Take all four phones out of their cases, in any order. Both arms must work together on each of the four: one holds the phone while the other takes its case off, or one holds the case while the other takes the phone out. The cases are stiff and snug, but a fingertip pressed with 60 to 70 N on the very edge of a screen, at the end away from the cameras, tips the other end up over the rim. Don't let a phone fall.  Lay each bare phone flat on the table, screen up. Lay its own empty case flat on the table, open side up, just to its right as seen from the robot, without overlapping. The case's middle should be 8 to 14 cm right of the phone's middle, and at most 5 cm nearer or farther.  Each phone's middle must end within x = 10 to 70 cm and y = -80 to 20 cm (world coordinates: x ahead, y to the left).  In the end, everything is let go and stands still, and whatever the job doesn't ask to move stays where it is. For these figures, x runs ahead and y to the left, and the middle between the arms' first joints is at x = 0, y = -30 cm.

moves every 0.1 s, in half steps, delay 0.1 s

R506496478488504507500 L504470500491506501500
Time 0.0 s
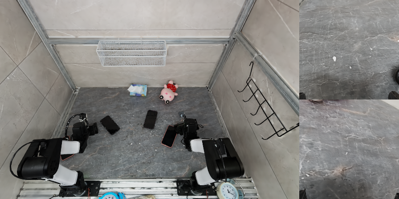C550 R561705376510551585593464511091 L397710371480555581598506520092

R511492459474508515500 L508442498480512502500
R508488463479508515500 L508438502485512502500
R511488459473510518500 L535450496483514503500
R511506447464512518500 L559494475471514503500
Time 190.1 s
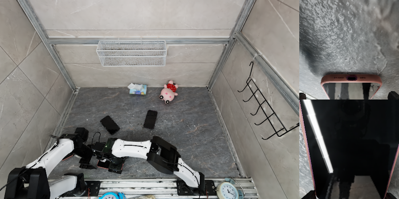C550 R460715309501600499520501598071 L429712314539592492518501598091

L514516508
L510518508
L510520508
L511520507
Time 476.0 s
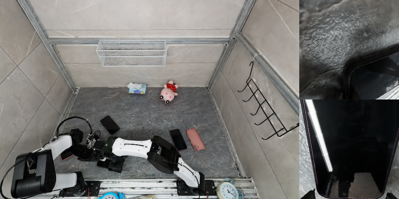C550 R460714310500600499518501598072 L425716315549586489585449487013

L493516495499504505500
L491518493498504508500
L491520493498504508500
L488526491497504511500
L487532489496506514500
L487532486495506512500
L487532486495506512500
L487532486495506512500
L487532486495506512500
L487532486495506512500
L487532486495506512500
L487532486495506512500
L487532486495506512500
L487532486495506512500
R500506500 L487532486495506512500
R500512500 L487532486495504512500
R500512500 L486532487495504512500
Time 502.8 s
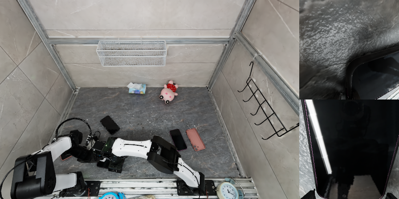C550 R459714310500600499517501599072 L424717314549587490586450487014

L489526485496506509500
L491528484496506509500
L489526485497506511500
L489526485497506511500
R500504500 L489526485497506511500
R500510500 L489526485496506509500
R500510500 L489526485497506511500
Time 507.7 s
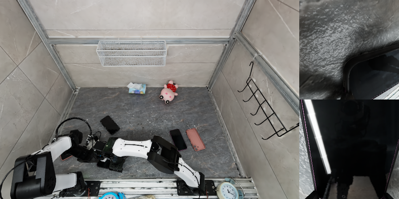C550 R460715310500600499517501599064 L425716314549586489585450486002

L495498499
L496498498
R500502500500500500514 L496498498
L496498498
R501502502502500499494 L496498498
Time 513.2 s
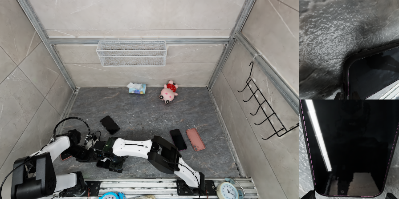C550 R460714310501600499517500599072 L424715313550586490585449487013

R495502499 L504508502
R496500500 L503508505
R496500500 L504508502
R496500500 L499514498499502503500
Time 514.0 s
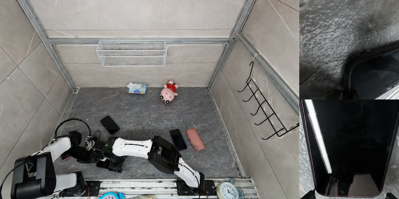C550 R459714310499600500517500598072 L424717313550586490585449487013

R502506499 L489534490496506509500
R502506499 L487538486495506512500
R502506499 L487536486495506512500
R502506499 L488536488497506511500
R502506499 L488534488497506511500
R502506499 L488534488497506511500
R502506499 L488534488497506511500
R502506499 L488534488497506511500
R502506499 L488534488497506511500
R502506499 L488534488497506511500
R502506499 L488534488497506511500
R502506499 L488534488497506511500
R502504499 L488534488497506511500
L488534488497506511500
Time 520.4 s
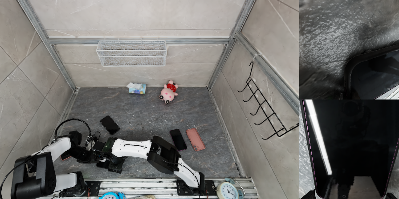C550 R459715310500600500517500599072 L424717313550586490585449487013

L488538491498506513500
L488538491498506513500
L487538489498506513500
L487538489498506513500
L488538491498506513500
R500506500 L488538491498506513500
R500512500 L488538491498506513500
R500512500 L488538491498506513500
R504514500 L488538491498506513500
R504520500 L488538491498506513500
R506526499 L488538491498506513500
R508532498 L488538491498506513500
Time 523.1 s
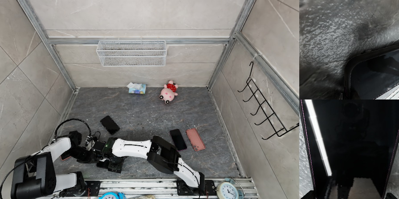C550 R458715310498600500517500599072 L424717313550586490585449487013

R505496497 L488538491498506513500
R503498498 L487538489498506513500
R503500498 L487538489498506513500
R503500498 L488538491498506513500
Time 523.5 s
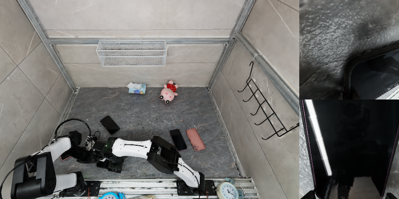C550 R458715310499600500517500599072 L424717313550586490585449487013

R503500498 L488538491498506513500
R503500498 L486538492498506513500
L488538491498506513500
L487538489498506513500
L487538489498506513500
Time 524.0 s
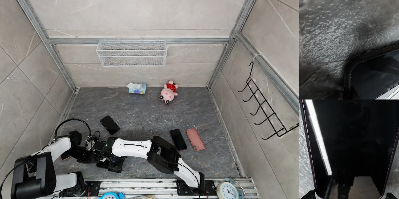C550 R459715310500600500517500599072 L424717313550586490585449487013

L487538489498506513500
R502500499499500498500 L486538492498506513500
R506500499 L488538491498506513500
R504502500 L488538491498506513500
R504502500 L487538489498506513500
R504502500 L488538491498506513500
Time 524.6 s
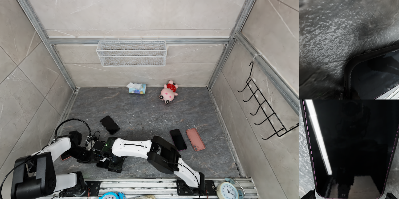C550 R459714310500600499517500599072 L424717313550586490585449487013

R504502500 L488538491498506513500
R504502500 L486538492498506513500
R504502500 L488538491498506513500
R504502500 L487538489498506513500
R504502500 L487538489498506513500
R504502500 L488538491498506513500
R504502500 L486538492498506513500
L488538491498506513500
L487538489498506513500
L487538489498506513500
L488538491498506513500
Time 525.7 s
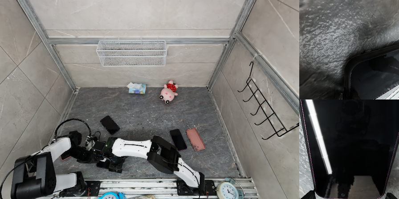C550 R460715310501600499517501598072 L424717313550586490585449487013

L486538492498506513500
R498498497 L486538492498506513500
R498498497 L487538489498506513500
R498498497 L487538489498506513500
R498498497 L487538489498506513500
R498498497 L488538491498506513500
L487538489498506513500
L486538492498506513500
L488538491498506513500
L487538489498506513500
L487538489498506513500
L487538489498506513500
R499496498 L486538492498506513500
R499496498 L486538492498506513500
R499496498 L486538492498506513500
R499496498 L487538489498506513500
R497496499 L487538489498506513500
R497496499 L487538489498506513500
R497496499 L487538489498506513500
R497496499 L487538489498506513500
R497496499 L486538492498506513500
R499496498 L486538492498506513500
R497496499 L487538489498506513500
L487538489498506513500
L487538489498506513500
L486538492498506513500
L485538490498506513500
L485538490498506513500
L487538489498506513500
L487538489498506513500
L487538489498506513500
L486538492498506513500
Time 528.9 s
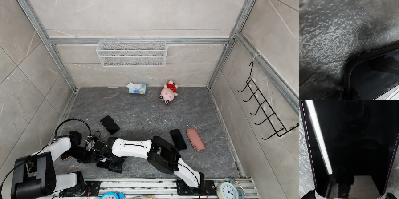C550 R459715310501600499517501598072 L424717313550586490585449487013

L486538492498506513500
R500506500 L485538490498506513500
R500514500 L487538489498506513500
R500514500 L487538489498506513500
R502514499 L487538489498506513500
R503516498 L487538489498506513500
R506520499500500496500 L486538492498506513500
R508524498 L486538492498506513500
R512528497499502494500 L486538492498506513500
R514532496498502492500 L487538489498506513500
R514532496498502492500 L487538489498506513500
R512530497498500492500 L487538489496506514500
R512530497498500492500 L487538489498506513500
R512530497498500492500 L487538489498506513500
R511530498499500494500 L487538489496506514500
R511530498499500494500 L486538492498506513500
R511528498499500494500 L487538489498506513500
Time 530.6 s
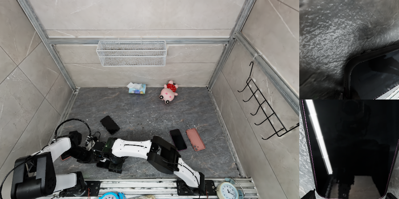C550 R460715309501600499518500598072 L424717313550586490585449487013

R511526498499500494500 L486540487496506514500
R511526498499500494500 L487538489496506514500
R504516502499500498500 L487538489498506513500
R497506506500500500500 L487538489498506513500
R497500506 L487540489496506514500
R497494506 L485538490498506513500
R497494506 L487538489498506513500
R495494507 L487538489496506514500
R495496507 L487538489498506513500
R495496507 L487538489498506513500
R496498505 L486540487496506514500
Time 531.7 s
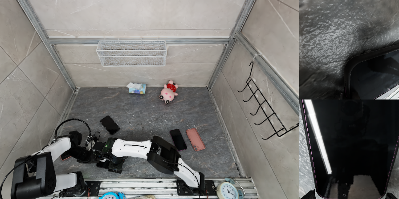C550 R459715310500600500518500598072 L424717313550586490585449487013

L485538490498506513500
R503504501 L485538490498506513500
R504506502 L487538489498506513500
R503506501 L487538489498506513500
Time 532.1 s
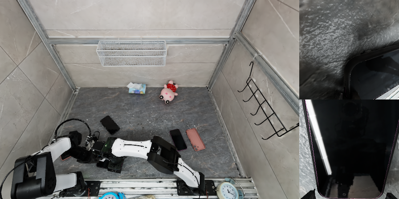C550 R459714310500600500517500598072 L424717313550586490585449487013

R501504502 L487538489498506513500
L485538490498506513500
L486538492498506513500
L486538492498506513500
R500506500 L487538489498506513500
R500512500 L487538489496506514500
R500512500 L487538489498506513500
R502514499 L487538489498506513500
R504518500 L487540489496506514500
R506520499 L485538490498506513500
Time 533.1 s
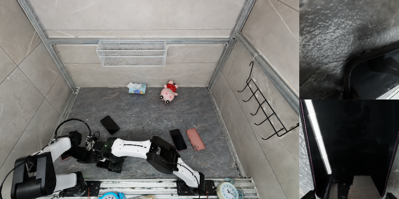C550 R459715310500600500517500598072 L424717313550586490585449487013

R508524498 L485538490498506513500
R508526498 L487540489496506514500
R508526498 L487538489498506513500
R508526498 L487538489498506513500
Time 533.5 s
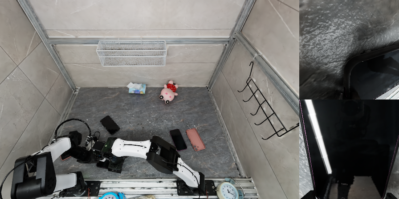C550 R459715310500600500517500598072 L424717313550586490585449487013

R508526498 L487538489498506513500
R508526498 L485538490498506513500
R508526498 L485538490498506513500
R507526496 L485538490498506513500
R507526496 L487538489498506513500
R508526498 L487538489496506514500
R507516496 L485538490498506513500
R507504496 L485538490498506513500
R507500496 L486540487496506514500
R507496496 L487538489496506514500
R505496497 L487538489498506513500
R503496498 L487538489498506513500
R503496498 L487540489496506514500
R503496498 L485538490498506513500
R503496498 L487538489498506513500
R503496498 L487540489496506514500
R503496498 L487538489498506513500
R503496498 L485538490498506513500
R503496498 L487538489496506514500
R503496498 L485538490498506513500
R503496498 L487538489496506514500
R503498498 L486540487496506514500
R503498498 L487540489496506514500
R503498498 L486540487496506514500
R503498501 L487538489498506513500
R504498500 L487538489498506513500
R503498501 L487538489498506513500
L485538490498506513500
L485538490498506513500
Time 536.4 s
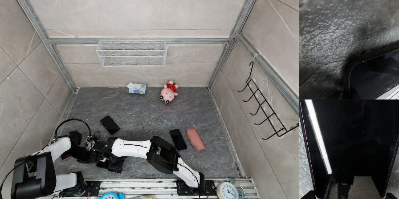C550 R459715310500600499517500598072 L424717313550586490585449487013

L485538490498506513500
L487538489496506514500
L487538489496506514500
R496496498 L487540489496506514500
R497496495 L486540487496506514500
R497496495 L486540487496506514500
R497496499 L487540489496506514500
R496496498 L487538489498506513500
R495496499 L487538489498506513500
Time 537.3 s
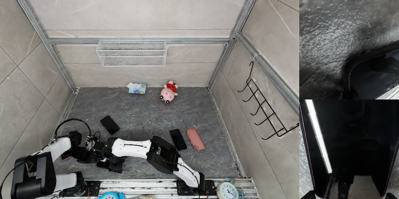C550 R460715310501600499518500598072 L424717313550586490585449488013

R495496499 L487538489498506513500
R495496499 L487538489498506513500
R495496499 L487538489498506513500
R495496499 L485538490498506513500
R496498500 L485538490498506513500
R496498500 L485538490499506514500
R496500500 L487538489498506513500
L485538490498506513500
R496500500 L486538492499506514500
L485538490499506514500
L485538490498506513500
L486538492498506513500
R499506503 L486538492498506513500
R499512503 L485538490496506514500
R499512503 L487538489496506514500
R502512503 L486540487496506514500
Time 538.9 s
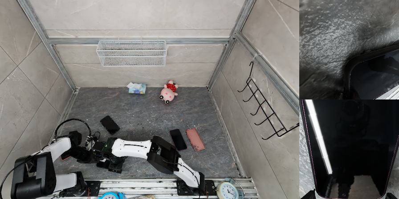C550 R459715310500600500518500598072 L424717313550586490585449487013

R504514502 L487540486496506514500
R507518500 L486540487496506514500
R509522499 L487538489498506513500
R510526501 L487538489498506513500
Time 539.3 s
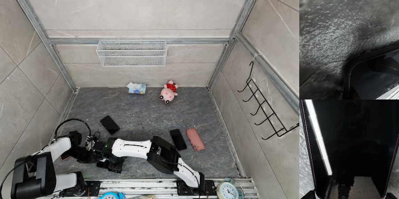C550 R459715310500600500518500598072 L424717313550586490585449488013

R510528501 L487538489498506513500
R510528501499500494500 L485538490498506513500
R510528501499500494500 L485538490498506513500
R510526501498500492500 L485538490498506513500
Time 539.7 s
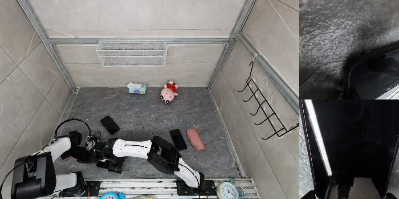C550 R459715310499600500518500598072 L424717313550586490585449488013

R510526501498500492500 L485538490496506514500
R510528501498500492500 L487538489496506514500
R510528501498500492500 L487540489496506514500
R510526501499500494500 L487540486496506514500
R509526499499500494500 L486540487496506514500
R509526499499500494500 L487538489496506514500
R512530497498500492500 L487538489498506513500
R514536496497500490500 L487538489498506513500
R514536496497500490500 L486540487496506514500
R514536496497500490500 L485538490498506513487
R514534496497498490500 L487538489498506513487
R513536495497498490500 L482538490497508515494
R514536496497500490500 L482542485496506516494
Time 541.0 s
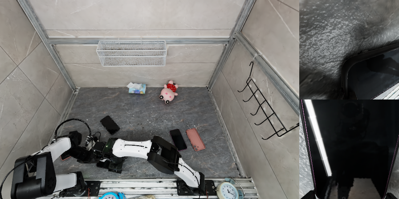C550 R459715310499600500518500598072 L425717313551585490584448487007

R514536496497500490500 L482540490497506515494
R514536496497500490500 L483540487497506515494
R514536496497500490500 L482540490497506515494
R514536496497500490500 L482540490497506515494
R514536496497500490500 L482538490497506515494
R514536496497500490500 L484540488497506515494
R514536496497500490500 L484540488497506515494
R514536496497500490500 L484540488497506515494
R514536496497500490500 L483538491497506515494
R514536496497500490500 L483538491497506515494
R514536496497500490500 L482538490497506515494
R514536496497500490500 L483540487497506515494
R514536496497500490500 L483540487497506515494
R514536496497500490500 L484540488497506515494
R514536496497500490500 L482538490497506515495
R514536496497500490500 L482538490497506515495
R514536496497500490500 L484540488497506515495
R514536496497500490500 L484540488497506515495
R514536496497500490500 L484540488497506515495
R514536496497500490500 L482538490497506515495
R514536496495500491500 L482538490497506515495
R514536496495500491500 L482538490497506515495
R514536496495500491500 L484540488497506515495
R514536496495500491500 L484540488497506515495
R514536496495500491500 L484540488497506515495
R514536496497500490500 L482538490497506515495
R514536496497500490500 L482538490497506515495
R514536496495500491500 L482538490497506515495
R514536496495500491500 L484540488497506515495
R514536496497500490500 L483542487497506518495
R514536496497500490500 L483542487499506522495
R514536496497500490500 L482542490499506522495
R514536496495500491500 L483542491498506520495
R514536496495500491500 L483542491497504518495
R514536496497500490500 L483540491498506517495
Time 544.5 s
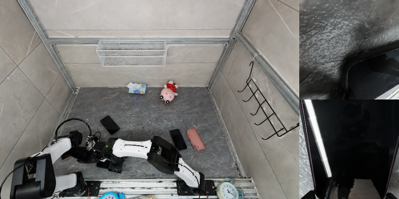C550 R459715310499600500518500598072 L425716313549587491585450487006

R514536496497500490500 L483540491498506517495
R514536496495500491500 L483540491498506517495
R514536496497500490500 L483540491497506515495
R514536496497500490500 L483540491497506515495
R514536496497500490495 L483540491497506515496
R514536496497500490495 L482542490497506515496
R514536496497500490495 L482542490497506515496
R514536496497500490495 L482542490497504515496
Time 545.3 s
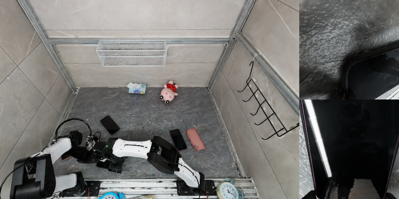C550 R459715310499600500518500598070 L425716313549587491586450487006

R514536496497500490495 L483540491497504515496
R514536496497500490506 L483540491497504515496
R514536496497500490500 L483540491497506515496
R514536496497500490500 L483540491497506515496
R514536496497500490500 L483540491497506515496
R514536496497500490500 L482542490497506515496
R514536496497500490500 L482542490497506515496
R514536496497500490500 L482542490497504515496
R514536496495500491500 L483540491497504515496
R510528497496500493500 L487530494498504513514
R506522499498500497500 L490520494501504509508
R503514501499500498500 L494510494500502504505
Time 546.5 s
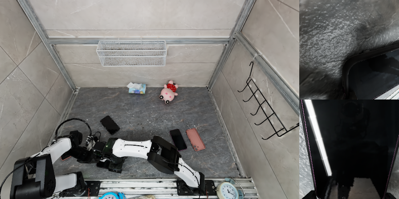C550 R459715310499600500518500598069 L424717313548587491586451486012

R498508501500500500500 L504500491499500498500
R498508501 L501498490
R498508501 L500496493
R499508503 L498480501497500506500
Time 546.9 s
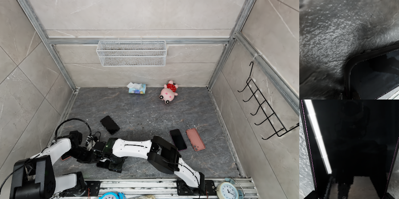C550 R459715310499600500518501598067 L424717313548588492586452486014

R499508503 L495468507498500513500
R499508503 L493460516499500519500
R499508503 L487460521502498520500
R498508501 L486472515498496517500
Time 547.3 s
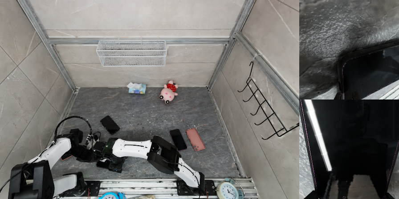C550 R459715310499600500518501598066 L425712314544589492588455484014

R498508501 L488484507479454515500
R498508501 L489492504460416514500
R498508501 L491494505448382514540
R499508503 L491494508442366515540
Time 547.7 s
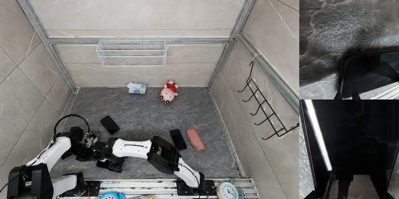C550 R459715310499600500518501598066 L424710314541591491590460517032

R498508501 L492492510440358516540
R497508502 L497490511438352513540
R493508504 L505488513441348509531
R490508503505494504500 L513486514442346504512
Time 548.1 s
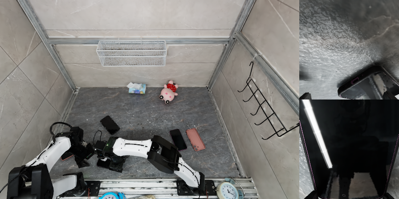C550 R460715310500600497520503598066 L423711314538592491559483579091

R490506503505496504500 L512492512456388505500
R490506503505496504500 L513498511474430503500
R490506503505496504500 L515502510488464503500
R490506503505496504500 L514506508495480503500
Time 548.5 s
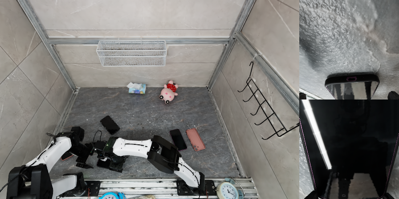C550 R460715310500600497520503598066 L426710315540591492520500598091

R490506503505496504500 L515508505498488504500
R490506503505496504500 L513510502499492503500
R490506503505496504500 L506508503499494503500
R490506503505496504500 L502504503
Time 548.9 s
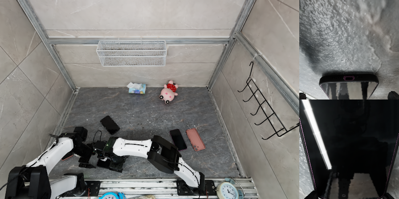C550 R460715310500600497520503598066 L428711315540592493517501599091

R490506503505496504500 L500502504
R490506503505496504500
R490506503505496504500
R490506503505496504500
